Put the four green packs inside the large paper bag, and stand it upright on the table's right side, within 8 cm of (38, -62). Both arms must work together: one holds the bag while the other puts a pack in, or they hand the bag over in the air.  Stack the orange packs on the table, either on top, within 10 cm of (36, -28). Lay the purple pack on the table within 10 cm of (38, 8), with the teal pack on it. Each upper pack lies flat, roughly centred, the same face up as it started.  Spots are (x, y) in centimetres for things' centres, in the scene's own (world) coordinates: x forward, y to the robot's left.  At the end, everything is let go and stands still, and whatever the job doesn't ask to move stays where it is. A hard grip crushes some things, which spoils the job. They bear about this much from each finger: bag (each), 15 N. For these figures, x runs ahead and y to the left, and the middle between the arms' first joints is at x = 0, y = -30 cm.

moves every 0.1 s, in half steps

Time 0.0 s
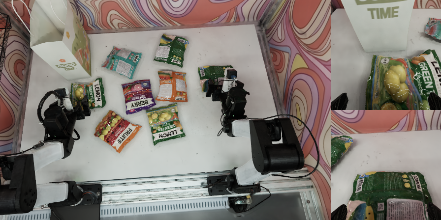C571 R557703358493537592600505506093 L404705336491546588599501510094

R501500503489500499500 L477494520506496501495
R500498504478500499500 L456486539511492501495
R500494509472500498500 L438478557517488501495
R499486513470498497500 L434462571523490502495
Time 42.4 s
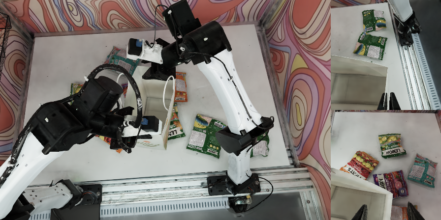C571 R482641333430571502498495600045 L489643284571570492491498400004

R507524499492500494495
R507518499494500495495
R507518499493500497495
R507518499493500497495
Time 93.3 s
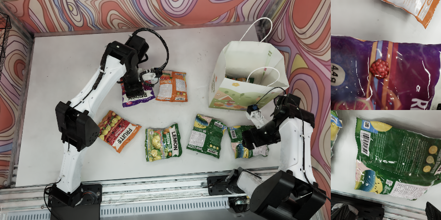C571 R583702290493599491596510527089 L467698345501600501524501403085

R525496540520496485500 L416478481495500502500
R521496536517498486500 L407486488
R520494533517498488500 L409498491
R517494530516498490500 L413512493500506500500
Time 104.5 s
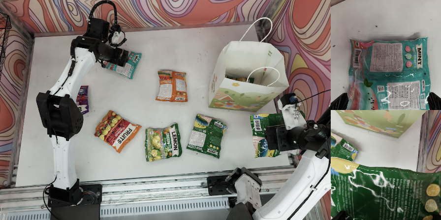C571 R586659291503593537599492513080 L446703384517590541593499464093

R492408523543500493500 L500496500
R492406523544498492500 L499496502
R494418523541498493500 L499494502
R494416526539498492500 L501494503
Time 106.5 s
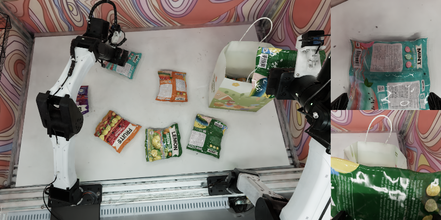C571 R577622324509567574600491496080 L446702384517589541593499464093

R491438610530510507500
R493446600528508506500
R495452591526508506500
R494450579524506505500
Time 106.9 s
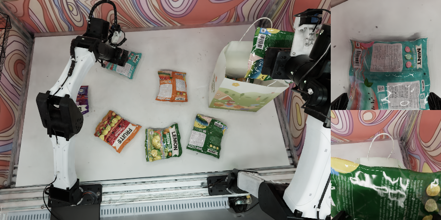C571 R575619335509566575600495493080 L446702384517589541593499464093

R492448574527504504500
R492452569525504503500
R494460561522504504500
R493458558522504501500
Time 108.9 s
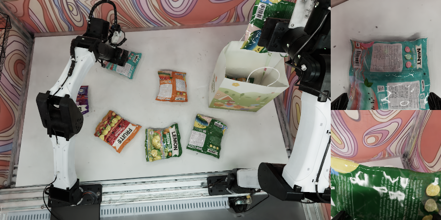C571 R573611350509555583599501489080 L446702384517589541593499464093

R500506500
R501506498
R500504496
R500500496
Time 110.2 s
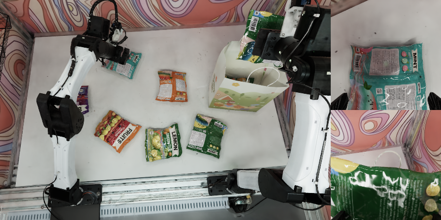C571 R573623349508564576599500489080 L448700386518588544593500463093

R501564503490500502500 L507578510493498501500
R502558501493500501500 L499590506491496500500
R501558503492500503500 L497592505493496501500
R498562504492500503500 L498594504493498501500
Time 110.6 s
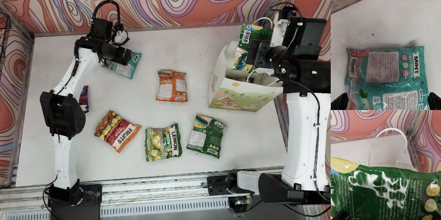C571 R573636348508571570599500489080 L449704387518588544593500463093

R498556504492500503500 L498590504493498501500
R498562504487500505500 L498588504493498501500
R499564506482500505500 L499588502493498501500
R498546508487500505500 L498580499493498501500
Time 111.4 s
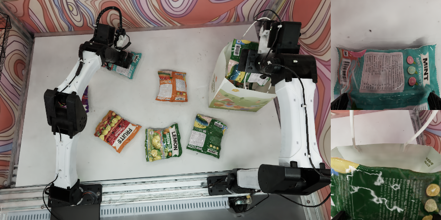C571 R573657350506584554599499489080 L449712388518588544593500463093

R498600495464502507500 L497552497493498501500
R500596487471500506500 L498552495493498501500
R499596479478500505500 L497550497493498501496
R499596482485500504500 L497550497493498501500
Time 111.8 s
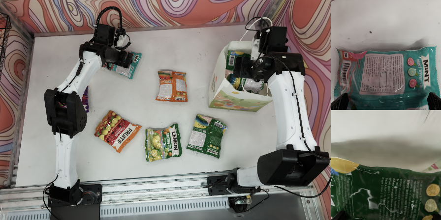C571 R573672348505591541599499489080 L449713389518588544593500463091

R498592486492500503500 L496548494493498501500
R499582488 L497538492493498501500
R500572491 L499524493494500499500
R499564493505500503500 L499512493
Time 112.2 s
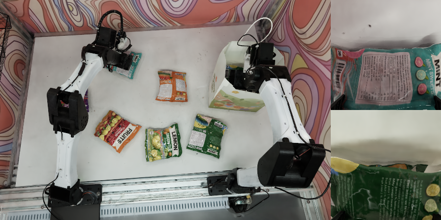C571 R572688345505593537599499489080 L449718388516589543593500464090

R501536498505500503500 L499506493496500500495
R501514503 L500496496498500499495
R501498503504500502514 L501490498
R499498497501500503513 L501490498
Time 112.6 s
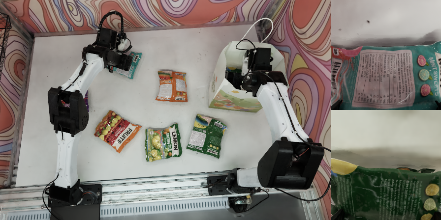C571 R572691346505592540599500489089 L449719388516589542594500465086

R499500493499500502508 L501490498
R499502488 L501488498
R499476488497498503500 L500488500500500500495
R500448491499496502500 L501486503503500499495
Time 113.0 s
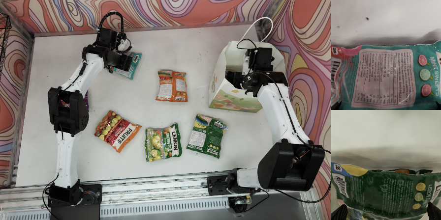C571 R572689346504591541599501489093 L448719387516590541594499465084

R498434495 L501486503
R498412499504494500500 L502486505
R497410497504492500500 L502486505
R497422492501492498500 L500486504
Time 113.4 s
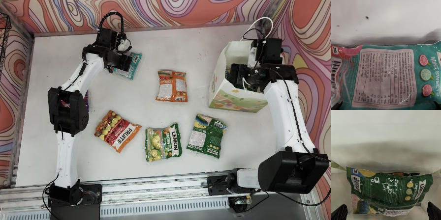C571 R572676348503589546599502490093 L448719387516590540594499465083

R497422488503492497500 L500486504503500499495
R498420486505494498500 L500486504503500499495
R499412484508494497500 L502486505503500499495
R497436488505494498500 L502486505503500499508
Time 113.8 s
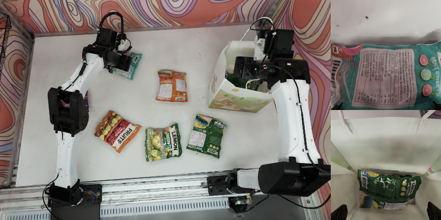C571 R572662348503585552600501492093 L448719387516590540594499465081

R498418486512496497500 L502456505
R499400484519496498500 L501426507
R498366486528498497500 L503400508
R498346486535498496500 L500396504
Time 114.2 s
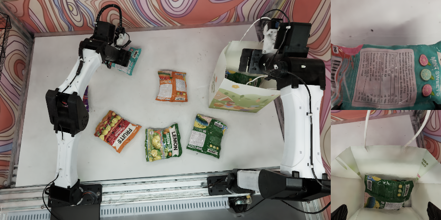C571 R572645348504578563600501492093 L449708389517589542594499465081

R491374467526492497500 L498434495
R482410450515488496500 L498476490
R476446443504484495500 L498512486492500503500
R469476433495480496500 L498516490493500501500
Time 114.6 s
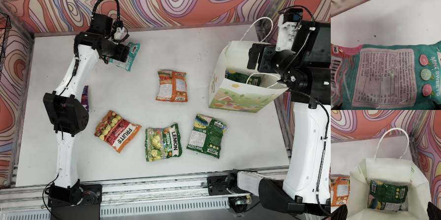C571 R571629341503569572600501496093 L449701388517589542593499465081

R465494424491476496500 L498512499
R456508414486472496500 L499510502
R461516431486474496500 L500508504
R461524431484474497500 L502508505
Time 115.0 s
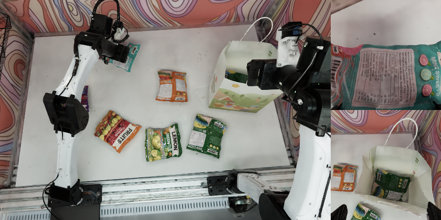C571 R567626329497569572600499505093 L449701387517590541593499464081

R459528430482472496500 L502508505
R453530421482470496500 L501510503
R461524436485474495500 L499516502
R461522431485472495500 L500516500
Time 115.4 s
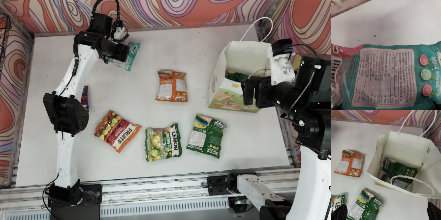C571 R561627318490572568599498517093 L449701388517589542593499464081

R459526430484470492500 L500514500
R456530424482466492500 L500506500
R455534431484458488500
R457536440485452484500
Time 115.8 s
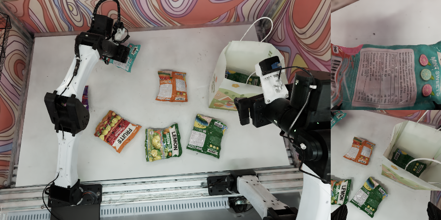C571 R555629307482575563595495532093 L449703388517590541593499464081

R460554462481448478500
R464568477480446476500
R469586486479450475500
R473596492476454476500
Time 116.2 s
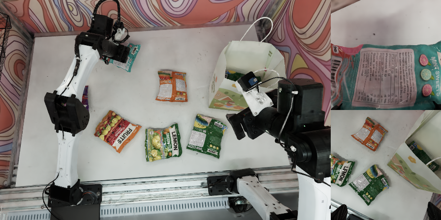C571 R550640302477583551584490554093 L449703388517590541593499464081

R477578494482462481500
R479574501484466482500
R481576502486468483500
R482582501484470482500
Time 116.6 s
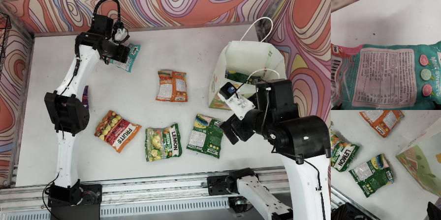C571 R547653301477590538573490568093 L449703388517590541593499464081

R486584502483470479500 L500496500
R486584502483470479500 L500496500
R488586503483472479500 L500496500
R488592501481472478500 L500496500
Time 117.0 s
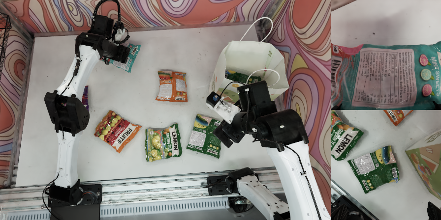C571 R545667300481594526563491577093 L449703388517590541593499464081

R488592501481470478500 L502492501
R488588501481470478500 L502492501
R488590501481470478500 L499492502
R487590500481470478500 L499492502
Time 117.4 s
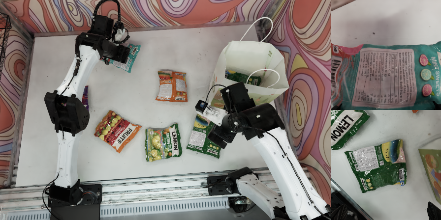C571 R543681299487598515551494586093 L449703388517590541593499464081

R490586498481472480500 L499492502
R494562499485478484500 L502492501
R496552498489482486500 L500492500
R495546496489482486500 L502492501
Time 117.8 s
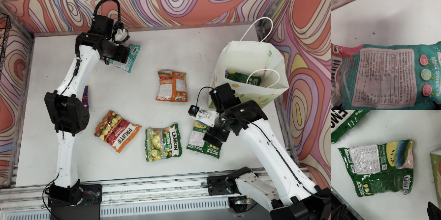C571 R542690300491599509543496590093 L449703388517590541593499464081

R495548491486482487500 L499492502
R498544490486484487500 L499494502
R500538491488486488500 L499494502
R501532489490488489500
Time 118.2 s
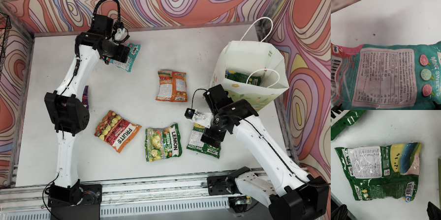C571 R540696300494600505538498592093 L449703388517589541593499464081

R501530489487488490500
R501530487487488490500
R502530486487488490500 L499504497
R503530484487488490500 L499504497
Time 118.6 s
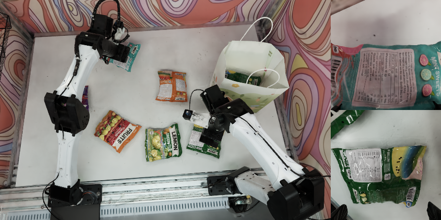C571 R540699300496600503536499593093 L449702388517589542593499464081

R505522485489490490500
R505518485489492490500
R505514485491494491500
R506512483490494493500
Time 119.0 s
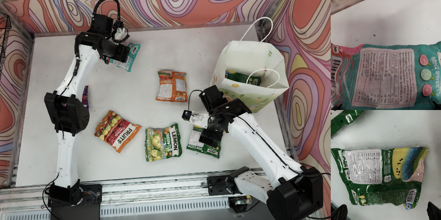C571 R540700300496600503534498594093 L449702388517589542593499464081

R506512483488494492500
R506512483488494492500
R508510484490496493500
R507506485494496495500
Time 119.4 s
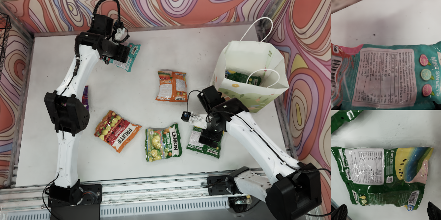C571 R540701300498600500533500594093 L449703388517590541593499464081

R506502487495498496500
R504500491
R502500496
hold
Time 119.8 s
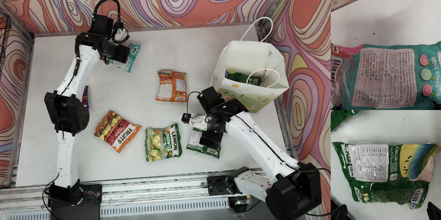C571 R541701298500600498532502595093 L449703388517590541593499464081

L500496500
hold
L501496503
L500492504
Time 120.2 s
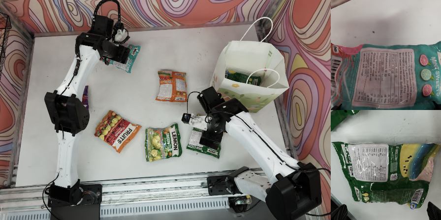C571 R541701298500600498532502595093 L449704387516590540593499464081

L500490504
L500490504
R497518503 L493464490504494500500
R496536505500504500500 L484440477504486500500
R496540505 L480436476502484501500
R494546508 L469452477504472502500
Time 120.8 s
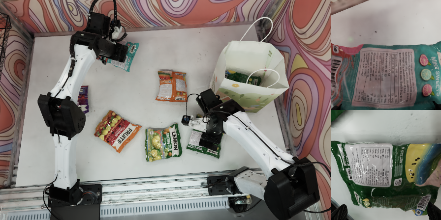C571 R541706297501600495532504595093 L448695385516589543595498469081

R492548512507504503500 L461486471498460504500
R492554512507502503500 L450516459494450504500
R491554514506502505500 L446520464496444505500
R490544517508502506500 L446514468500440504500
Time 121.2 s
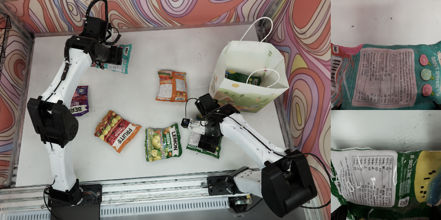C571 R541714296502600495532504594093 L442694377507590542599498489081

R489538519509502504500 L446504473505440504500
R492526518509502504500 L445500472505438504500
R493518515507502503500 L445500470505438504500
R494510513505502503500 L444504469504438506500
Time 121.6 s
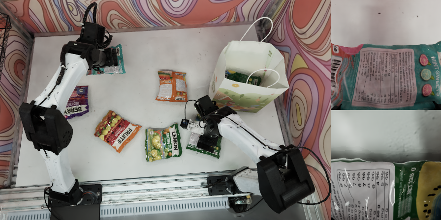C571 R541718297501600496532503595093 L436693372496590543599497513081

R495506511 L443508465501438507500
R497504507504502502496 L443510462501438507500
R497500507 L441512457498438508500
R496500505503502503495 L439512452497438507500
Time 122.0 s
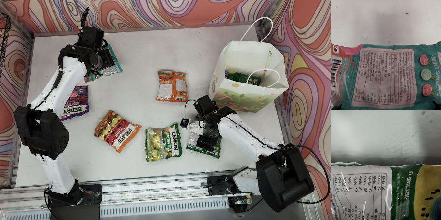C571 R541719298501600497532502595089 L430693367484589542590496543081

R496500505 L436512448496438509500
R498498504 L433514445493438510500
L435514441491438509500
L431516439490438511500
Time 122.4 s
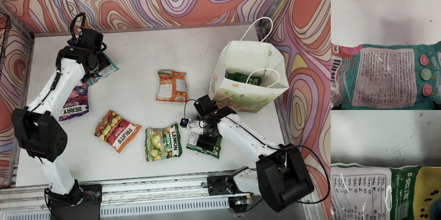C571 R540719298501600498533502595087 L425692362475589537575494565081

L428516436490436511500
R499496502502502501495 L425516434490436513500
R498496499502500501495 L426514432490438513500
R498496499502500501495 L426512431488438512500
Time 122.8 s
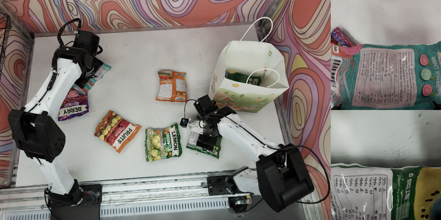C571 R540719298500600498533502594083 L418692356466590528554494584081

R500496500 L427512429488438512500
R500494500 L430510428487438514500
R500494500 L430508428487440514500
R500496500500500500495 L432506429485440513500
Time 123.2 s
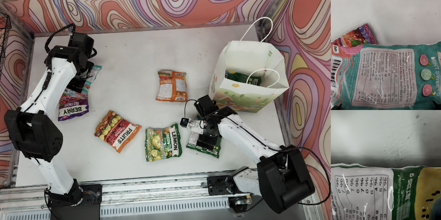C571 R540718299500600499533501594081 L411693350461591517528494596081

R500496500498500499495 L432506429485440513500
R499468493498500499495 L435504430485444513500
R500440487498500499508 L440504435484448515500
R498428486 L448504441484458515500
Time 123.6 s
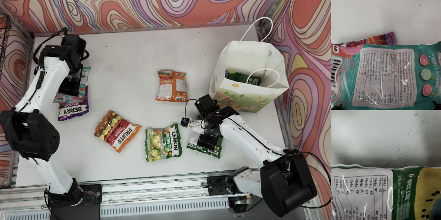C571 R540714298500600500534501594080 L405693344459591506501494600081

R497418483 L449516443483460514500
R499418473 L449530443483462514500
R503426470493500497500 L451536444481468513500
R506420474497506501500 L458554448479478512500
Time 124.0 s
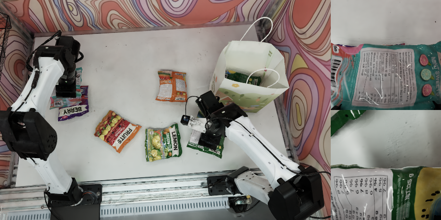C571 R539702297498600502534499594080 L400694340459591499484493598081

R510416474499514506500 L467566456479488512500
R509414476500516509500 L472570465482494511500
R509408480503524512500 L475564473482496511500
R512410484503530517500 L476558476484498510500
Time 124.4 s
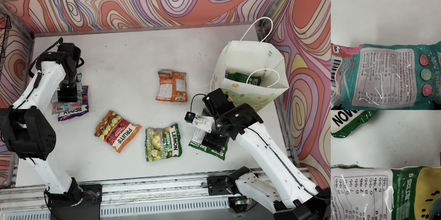C571 R540688295493600506541497591080 L398701339459591497480494598081

R511428485502528514500 L478550476482498511500
R510428487505530518500 L480544471480500510500
R510422487506532520500 L480536471480500510500
R508430493507528519500 L481534469477500511500
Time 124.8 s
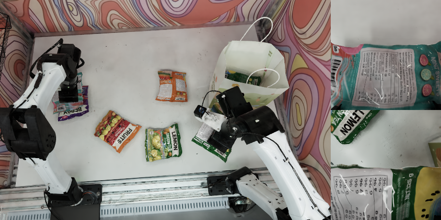C571 R543676294486598513556497583080 L398703340459591499480492598081

R507422494510528520500 L481534465475500511500
R505420494510530520500 L481532465475500511500
R503432497509526519500 L481532465475500511500
R504426500515528520500 L481530465477500511500
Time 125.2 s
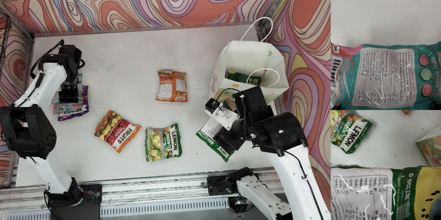C571 R545666293481596521566497575080 L398704339458591498480493598081

R505422498516530523500 L486522469481500509500
R504434502516524518500 L491508481487500505500
R503426503521526521500 L495498491495500502500
R503424503525528523500 L498496499
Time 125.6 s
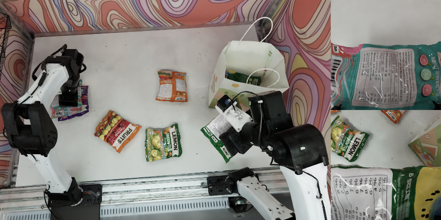C571 R547655291476592532577497564080 L396707335454588489480502598081

R506408507531534523500 L501496503
R507398508535536525500 L502496505
R510396511535538525500 L502496505
R514398513534540522500 L502496505
